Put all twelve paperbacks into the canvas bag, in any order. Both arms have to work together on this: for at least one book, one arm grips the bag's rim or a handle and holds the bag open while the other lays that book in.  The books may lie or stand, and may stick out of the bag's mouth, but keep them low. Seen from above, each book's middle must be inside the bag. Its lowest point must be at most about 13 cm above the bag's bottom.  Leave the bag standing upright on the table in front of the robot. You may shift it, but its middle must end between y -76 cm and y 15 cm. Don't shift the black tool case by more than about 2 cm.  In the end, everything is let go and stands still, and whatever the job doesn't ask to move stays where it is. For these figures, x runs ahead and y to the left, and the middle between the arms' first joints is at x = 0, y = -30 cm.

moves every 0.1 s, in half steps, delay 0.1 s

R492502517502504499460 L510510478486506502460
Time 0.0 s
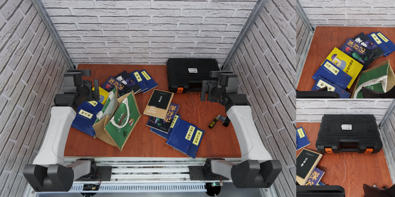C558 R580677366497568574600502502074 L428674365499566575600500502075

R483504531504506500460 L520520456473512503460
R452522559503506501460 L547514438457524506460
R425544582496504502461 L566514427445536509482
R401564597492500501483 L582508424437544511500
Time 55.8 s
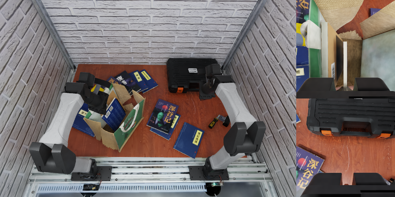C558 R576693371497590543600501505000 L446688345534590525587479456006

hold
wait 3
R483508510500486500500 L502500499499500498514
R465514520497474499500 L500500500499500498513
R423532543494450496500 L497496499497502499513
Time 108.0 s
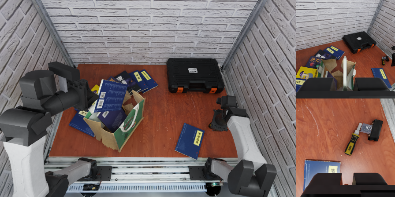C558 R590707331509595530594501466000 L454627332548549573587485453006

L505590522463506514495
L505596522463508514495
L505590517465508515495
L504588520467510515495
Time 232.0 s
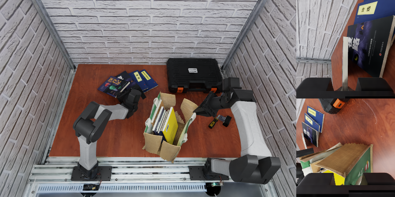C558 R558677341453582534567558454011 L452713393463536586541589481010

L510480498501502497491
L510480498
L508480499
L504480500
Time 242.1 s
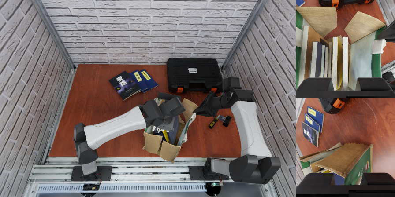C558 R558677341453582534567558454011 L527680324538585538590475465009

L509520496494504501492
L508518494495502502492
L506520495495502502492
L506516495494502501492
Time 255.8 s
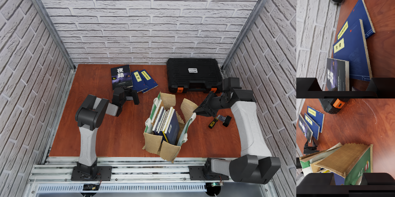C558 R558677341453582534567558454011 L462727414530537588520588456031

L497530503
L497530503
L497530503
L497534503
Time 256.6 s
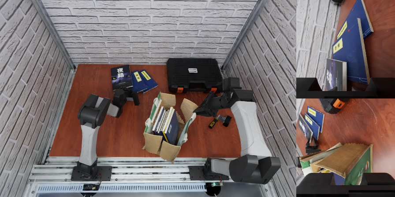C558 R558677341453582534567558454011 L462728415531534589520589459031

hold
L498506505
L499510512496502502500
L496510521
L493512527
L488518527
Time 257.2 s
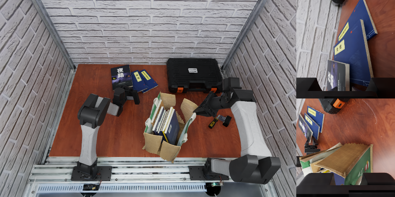C558 R558677341453582534567558454011 L463726419532533589520590460031

L485530524494498501500
L485532520
L484530518496496502500
L485530511496496502469
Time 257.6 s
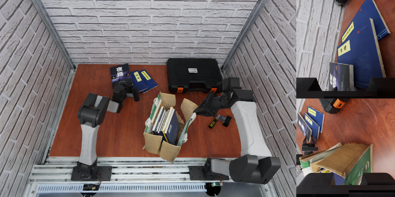C558 R558677341453582534567558454011 L463725422532533589520589460025

L485532507496496502469
L486528502496496502482
L486522504
L486522504
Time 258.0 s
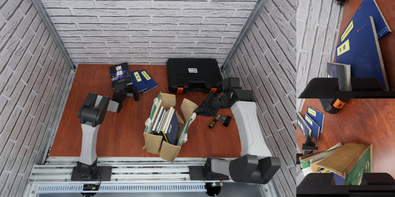C558 R558677341453582534567558454011 L462726422532533589520589459000

L488522503
L487516499495496502500
L487504495493498503500
L488474492490498502500
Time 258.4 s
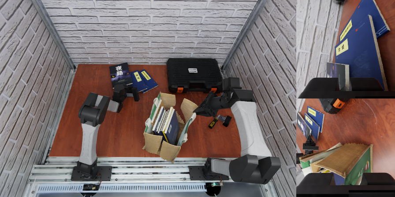C558 R558677341453582534567558454011 L462727423532534588519589458000

L489448490488498503500
L491406495496498500500
L498364505509498496500
L506382508512500497500
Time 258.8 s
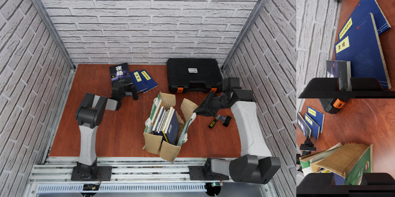C558 R558677341453582534567558454011 L461717423531536588519588457000

L504422505510500498500
L502468495
L501496488
L501496488
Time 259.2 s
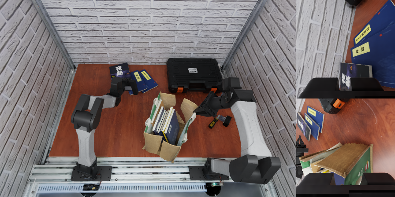C558 R558677341453582534567558454011 L461711424531533589520589460000

L502494490
L502492490
L501490493
L502488495
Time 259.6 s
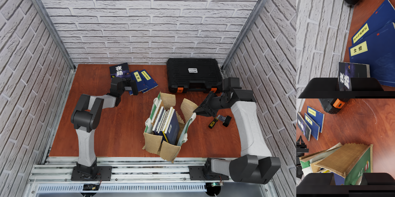C558 R558677341453582534567558454011 L461711423531534589520589459000

L501492497
hold
L499504498
hold
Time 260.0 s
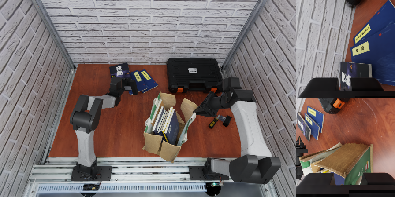C558 R558677341453582534567558454011 L460710423531534589520589459000

hold
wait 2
L504504500502504495532
L511508500503508492532
L512532492502510490526
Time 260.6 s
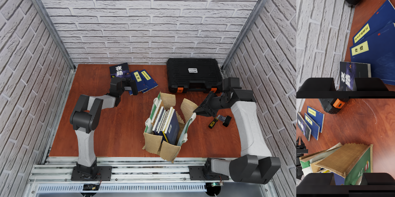C558 R558677341453582534567558454011 L460711423531534589520589459028

L512554488501514488500
L507574490497512488500
L498592496493510490500
L495588502492506492500
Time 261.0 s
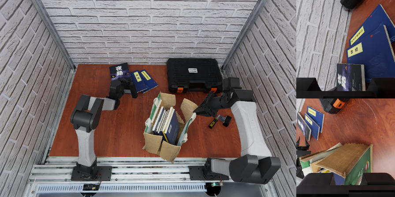C558 R558677341453582534567558454011 L461719421536534587521588457032

L494576507494504496500
L499556507
L503540507
L505530506
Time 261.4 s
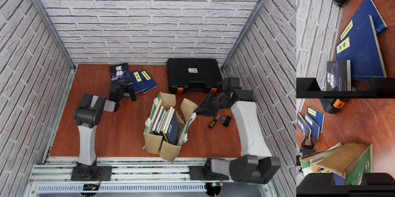C558 R558677341453582534567558454011 L460726420536536586520587455032

L505526506500502496500
L500526511
L497528517497504497500
L494526525497504497500
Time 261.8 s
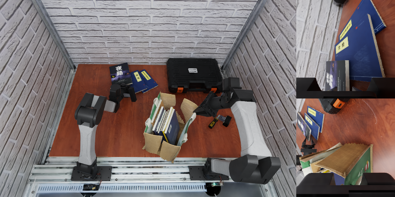C558 R558677341453582534567558454011 L459727421537536586521587455032

L492520532
L492518532
L496524526
L497528523495504498500
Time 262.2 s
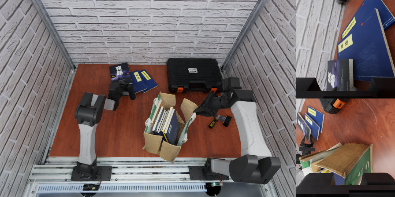C558 R558677341453582534567558454011 L458726424537534586522587456032

L494528525
L491528530
L489526535
L487524541
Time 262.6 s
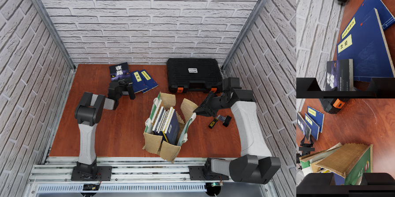C558 R558677341453582534567558454011 L458726424538535585521586454032

L486522541500498500500
L486522541502498499468
L487522541504498500468
L481512541508496499482
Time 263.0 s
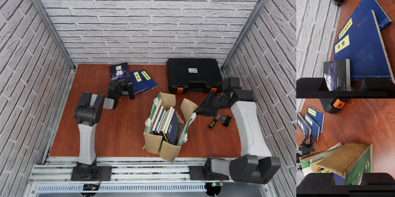C558 R558677341453582534567558454011 L459729423540540583520584449006

L481500546513496499495
L481500546513496499495
L481500546513496499495
L483492540509494500495
L482486534504494500495
L484458527504494500495
L485432520503494501495
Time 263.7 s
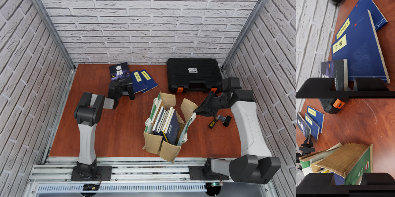C558 R558677341453582534567558454011 L459729423540541582520583448006

L488390518509494500495
L493350518519496498500
L496368521521496497500
L497416519514498498500
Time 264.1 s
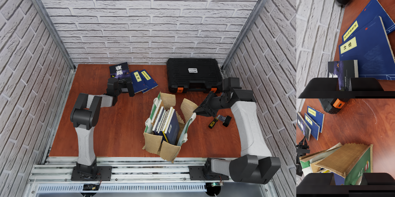C558 R558677341453582534567558454011 L458710425539535585522586455000

L497476512
L498512505
L498514505
L498510505
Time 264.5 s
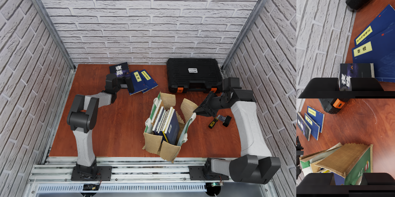C558 R558677341453582534567558454011 L458708425538535586522587455000

L499508507
L499506507
L499506507
L499510503
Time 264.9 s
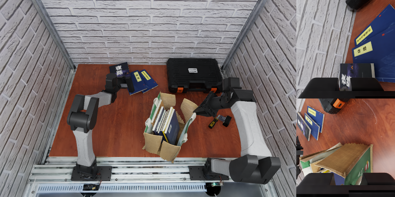C558 R558677341453582534567558454011 L458708426538535586522587455000

L498512501
L497508499
L497504499
hold
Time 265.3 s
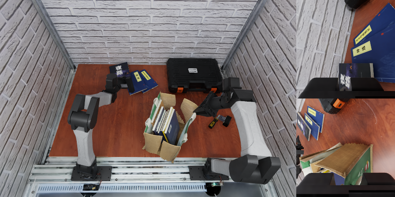C558 R558677341453582534567558454011 L458709426538535585522586455000

hold
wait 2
L504500498505500498532
L505500498509500496532
L508526488509500496526
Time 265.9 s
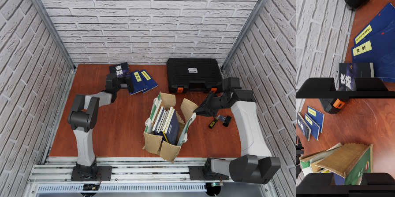C558 R558677341453582534567558454011 L458709426538534586522587456027

L511554475507502497505
L513578470501502497500
L512584473499502498500
L510562487499502498500
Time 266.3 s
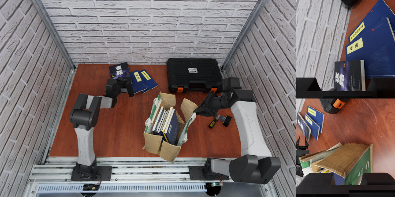C558 R558677341453582534567558454011 L457721422538536585522586454032

L509542500
L508520503505502496500
L508510503505502496500
L510500502505502496500
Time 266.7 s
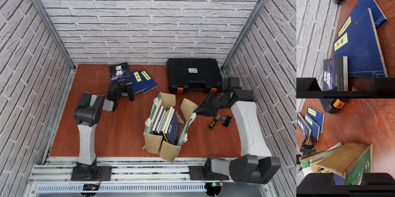C558 R558677341453582534567558454011 L457728421538537585521586453032

L512500501
L508502508
L506504513501502497500
L503504521
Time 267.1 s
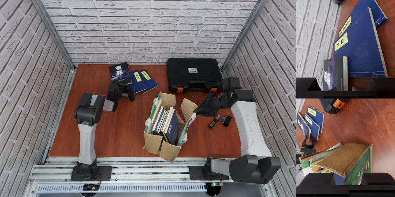C558 R558677341453582534567558454011 L457728423538536585521586454032

L500504524
L496504521
L496504519
L501504513
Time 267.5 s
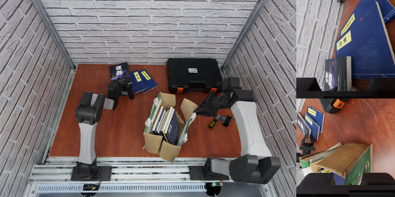C558 R558677341453582534567558454011 L456728426538536586522586455032

L503504512
L500502515
L499502518
L497500517
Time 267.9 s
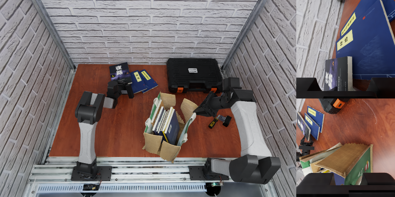C558 R558677341453582534567558454011 L456728428539536585522586454032

L496500515502500499500
L495500513
L496498511
L495500509
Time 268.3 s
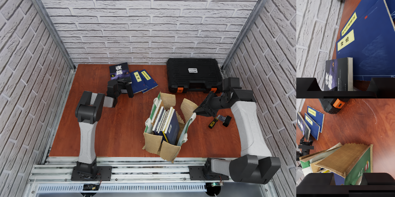C558 R558677341453582534567558454011 L456728429539536585522586454032

L495500509
L497500508
L495500509
L496500506
L496500506
L496500506
L496500506501500497468
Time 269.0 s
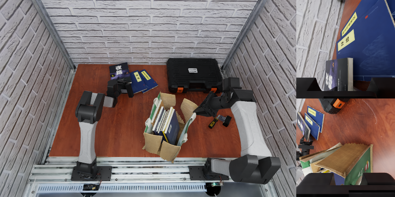C558 R558677341453582534567558454011 L456729429539536585521586454027

L497500503501500497468
L499486498497498499479
L499480492495498498480
L500454485492498497480
